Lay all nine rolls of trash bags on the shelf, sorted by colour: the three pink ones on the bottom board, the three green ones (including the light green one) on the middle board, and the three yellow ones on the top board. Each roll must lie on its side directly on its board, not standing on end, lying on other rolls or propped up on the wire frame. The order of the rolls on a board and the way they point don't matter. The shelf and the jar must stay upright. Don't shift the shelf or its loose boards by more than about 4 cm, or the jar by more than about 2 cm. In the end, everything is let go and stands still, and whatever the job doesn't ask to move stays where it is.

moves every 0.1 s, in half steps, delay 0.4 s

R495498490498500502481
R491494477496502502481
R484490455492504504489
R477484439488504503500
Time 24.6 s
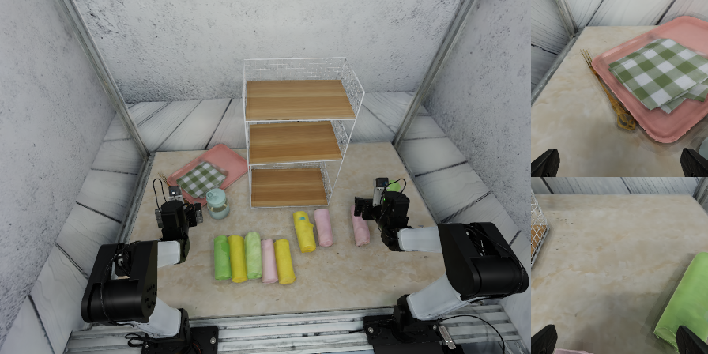C549 R595689389503547588600496499093 L428688377471543585596510527093

R476490425484506503500
R483502417480510503500
R487516409474512503500
R489524405472512502500
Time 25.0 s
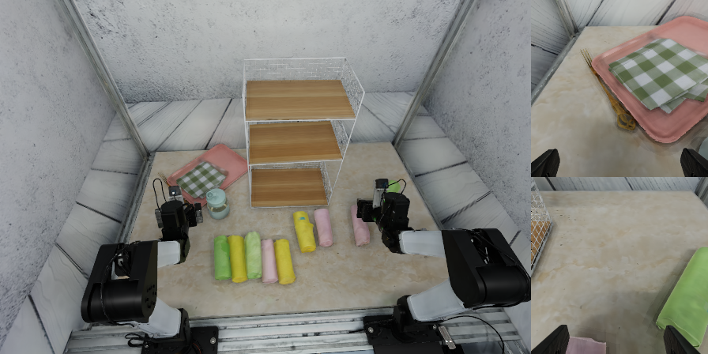C549 R592687384501549587600497500074 L428688377471543585596510527093

R493524405472512500500
R495528408472512498500
R504528430476512499500
R508530436478510497500
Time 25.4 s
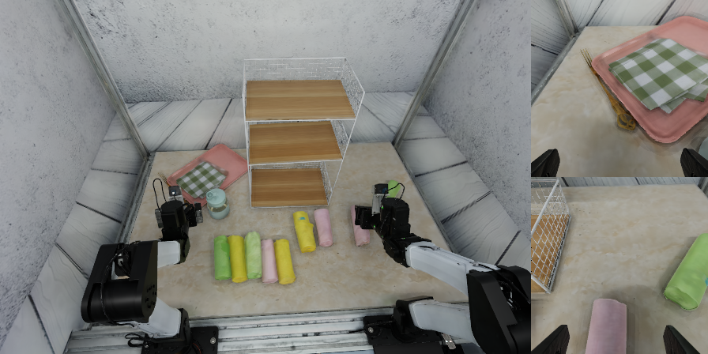C549 R588684373501554584600499499074 L428688377471543585596510527093

R509528440480510497500
R503522442484508497500
R505516450488508497500
R508522460488508497500
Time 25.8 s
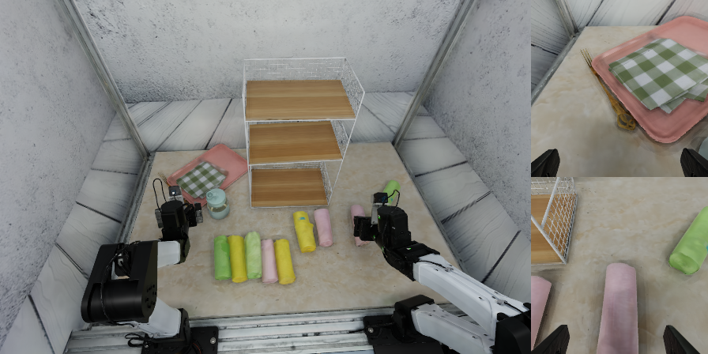C549 R585685363502561579600500497074 L428688377471543585596510527093

R510524466490508497500
R508522472490508497500
R505518474492506498500
R505514478494506498500
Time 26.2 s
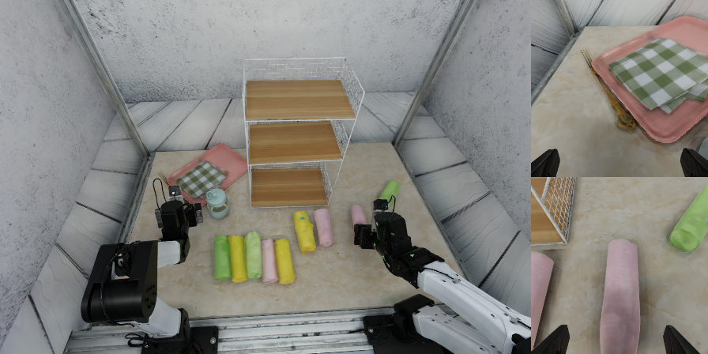C549 R584686356502565576600500497074 L428688377471543585596510527093

R507514478496506498500
R507512482498506498500
R509508486498506496500
R508504492500504496500
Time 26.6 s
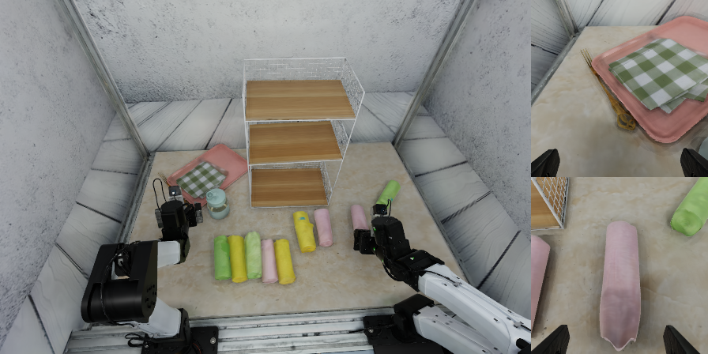C549 R584688353503568573600500496074 L428688377471543585596510527093

R508502494
R508502496
R508502496
R506502496
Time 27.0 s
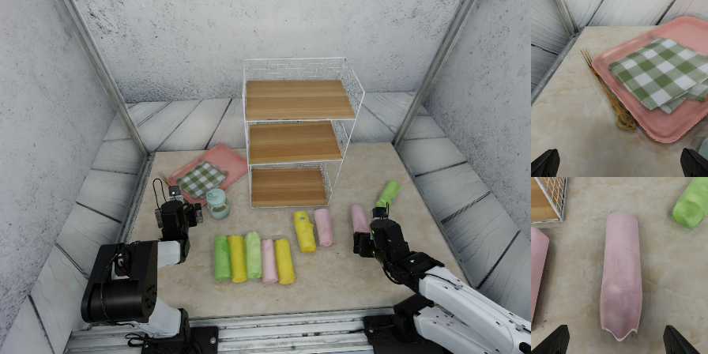C549 R583690351503569572600500495074 L428688377471543585596510527093

R504502496
hold
hold
hold
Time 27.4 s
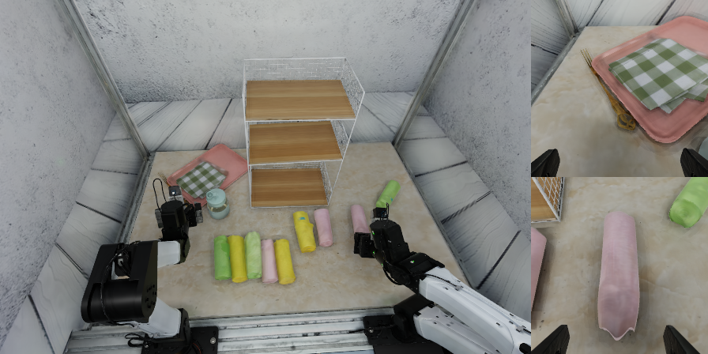C549 R584690351505569572600499495074 L428688377471543585596510527093

hold
hold
R501512512
R503526522502500500500
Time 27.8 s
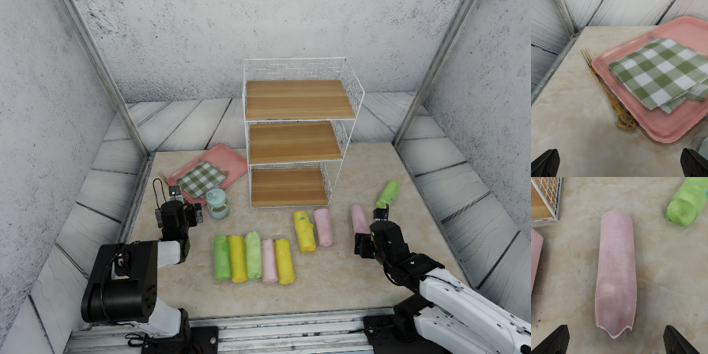C549 R585690351506569573600498494074 L428688377471543585596510527093

R502540536506498500500
R499544546508496502500
R493534552514494505500
R487522557520494507500
R483510555524492507500
R483506547522494507500
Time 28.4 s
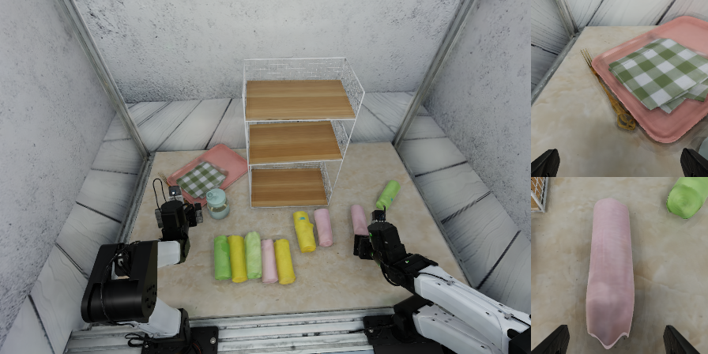C549 R587699352509571569600495492074 L428688377471543585596510527093

R488502535518494507500
R493506522510494505500
R495506512504494502460
R496506506500494502460
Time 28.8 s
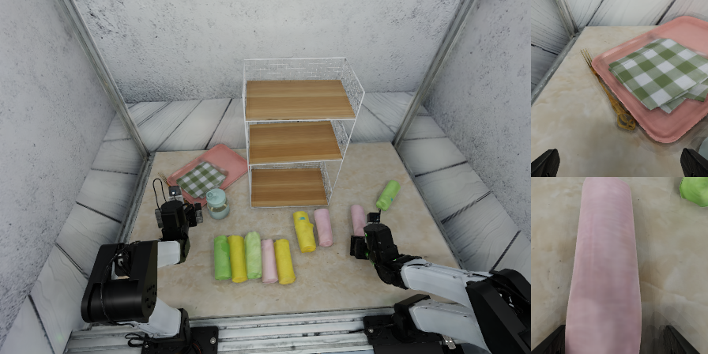C549 R586705357508569572600496492074 L428688377471543585596510527093

R496506502500496500460
R498506500498496500464
R498506500498496500466
R500506500498496500466
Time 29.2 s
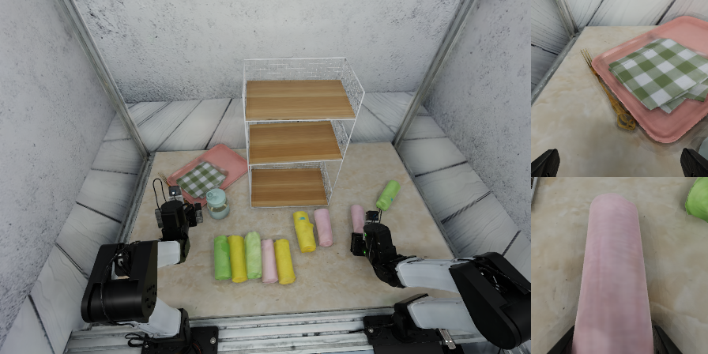C549 R585705360506565576600499493037 L428688377471543585596510527093

R498506500498496500466
R498490498
R498474496
R498450496
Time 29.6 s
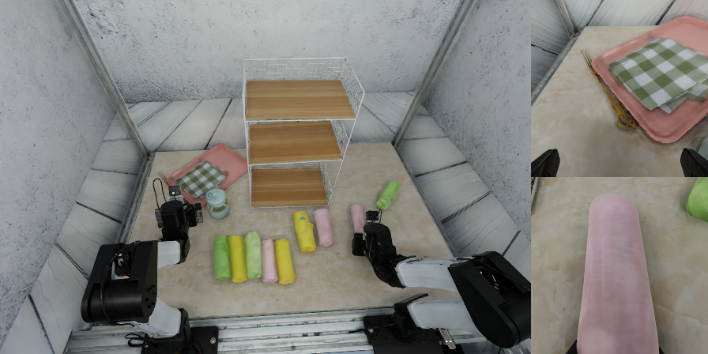C549 R585705360506564576600499493036 L428688377471543585596510527093

R498428502
R476416505502498502490
R456420498500496500490
R439440485496494500490
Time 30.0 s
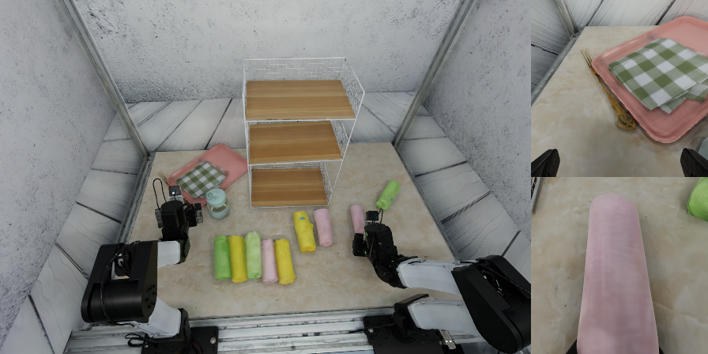C549 R585704359505565575600498495035 L428688377471543585596510527093

R435452480496496500490
R437458482500500500490
R435456488504502500490
R432456496506504500490
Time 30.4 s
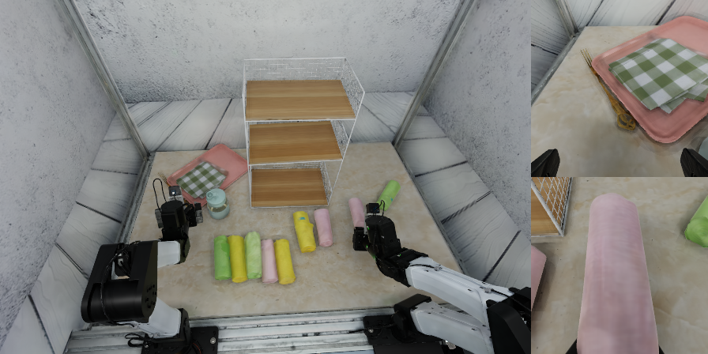C549 R578692359500565576600499501035 L428688377471543585596510527093

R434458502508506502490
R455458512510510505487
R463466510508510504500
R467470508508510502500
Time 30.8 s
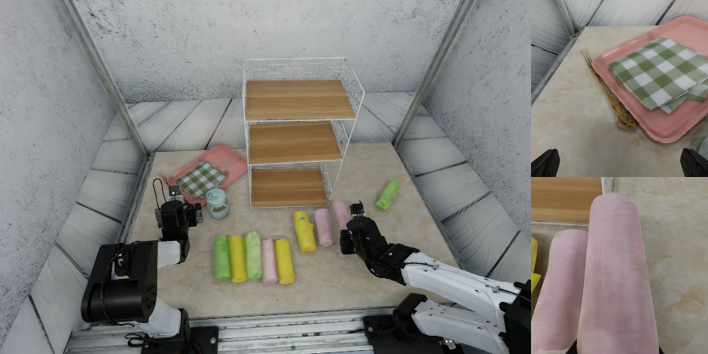C549 R567690355495568573600498509025 L428688377471543585596510527093

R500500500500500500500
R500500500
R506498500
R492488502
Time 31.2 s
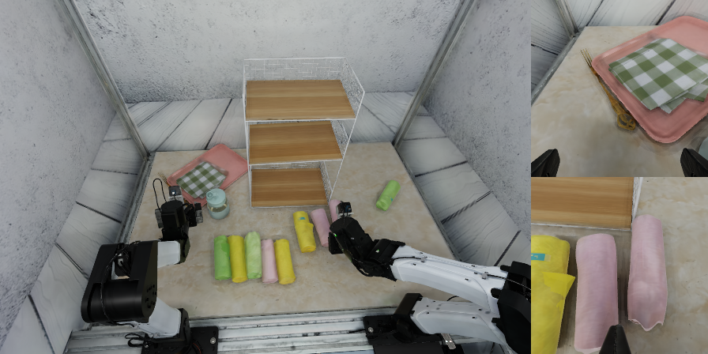C549 R558687354494568573599498510000 L428688377471543585596510527093

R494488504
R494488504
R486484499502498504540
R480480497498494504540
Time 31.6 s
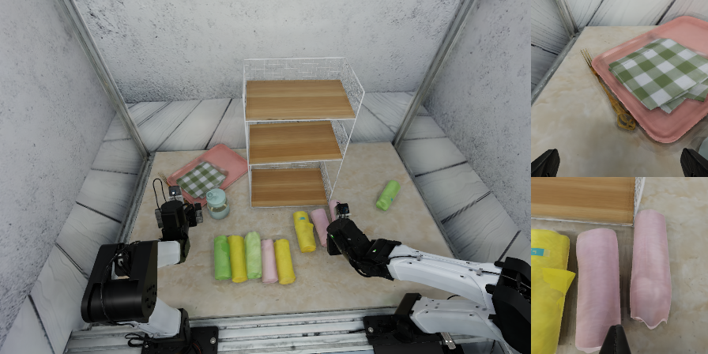C549 R558689354495569572599496510000 L428688377471543585596510527093

R476478497496492504540
R472476498496492506515
R472476498496492506508
R474482497496492504500
R480484497498494502500
R484488497
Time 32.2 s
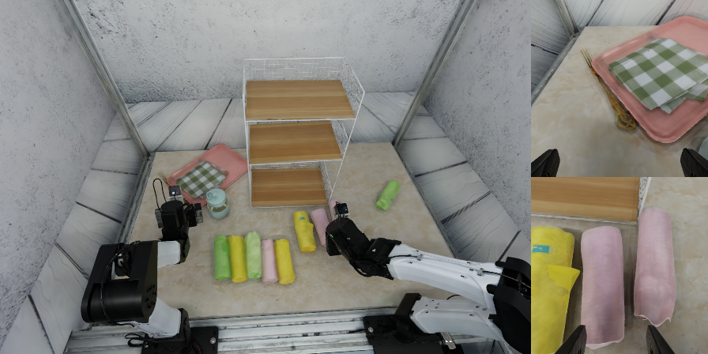C549 R557688353493570571599497512051 L428688377471543585596510527093

R488488499
R490486501
R490486503
R490486503
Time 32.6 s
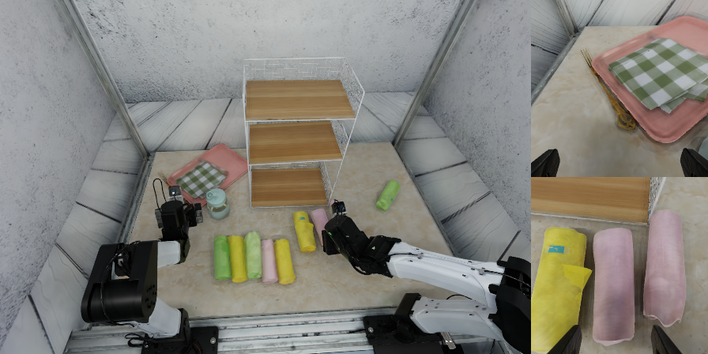C549 R554687353490572569599499515055 L428688377471543585596510527093

R492488504
R496492502
hold
hold
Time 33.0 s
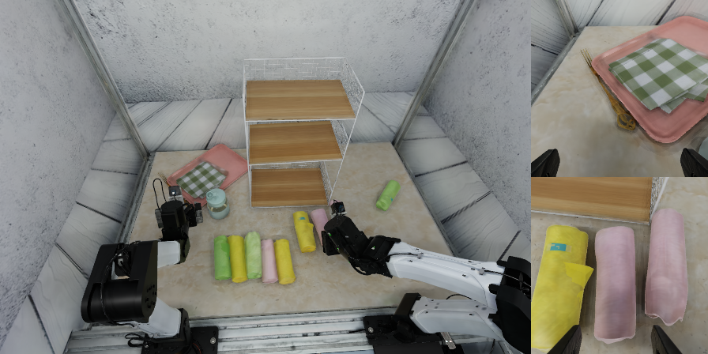C549 R553687353490572569599499516055 L428688377471543585596510527093

hold
R497512510
R497526520500502500500
R494544530
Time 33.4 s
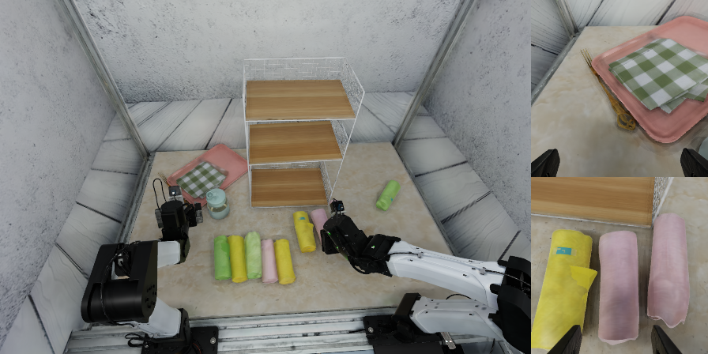C549 R553686353489572569599499516055 L428688377471543585596510527093

R494552536
R498554530502504504500
R499554520504506504500
R497550512510512505500
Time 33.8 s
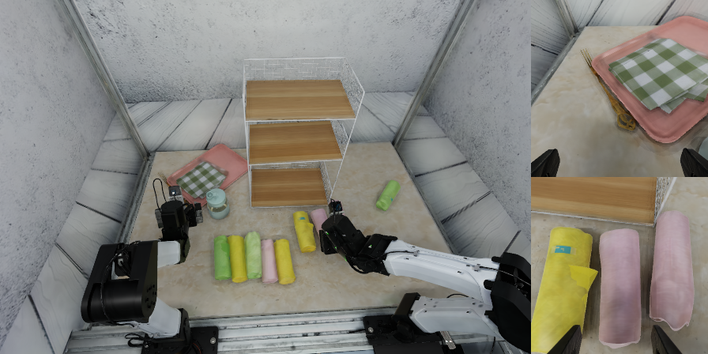C549 R552689354490573568599498516055 L428688377471543585596510527093

R498546508514518505500
R502534508520518505500
R504522508524514507500
R509510511522512507500
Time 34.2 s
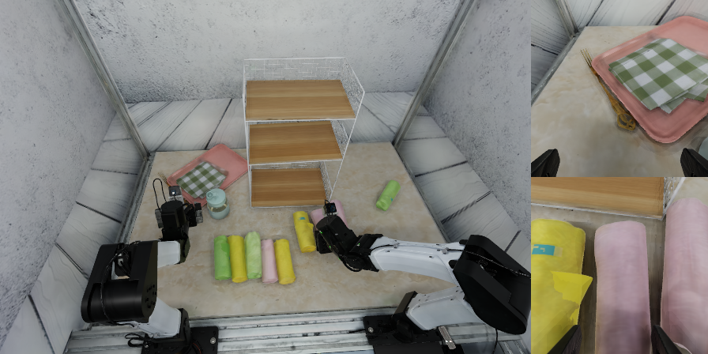C549 R551698358492573567599498515055 L428688377471543585596510527093

R509504511520510505500
R509498511514508505460
R510500505510506503460
R514502503508506500462
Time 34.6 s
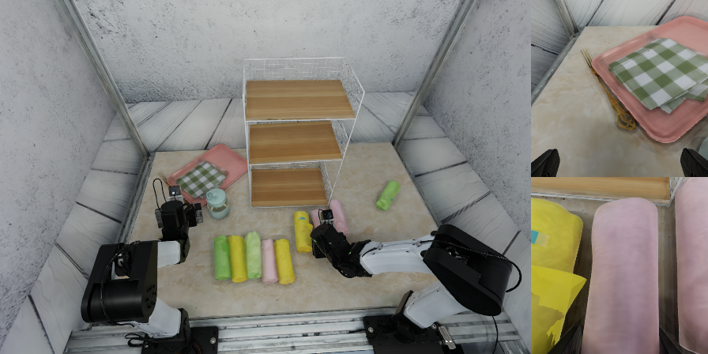C549 R550704357494569572599498511055 L428688377471543585596510527093

R514502501506506500464
R514502501506506500464
R514502501506506498464
R514480501504506498490
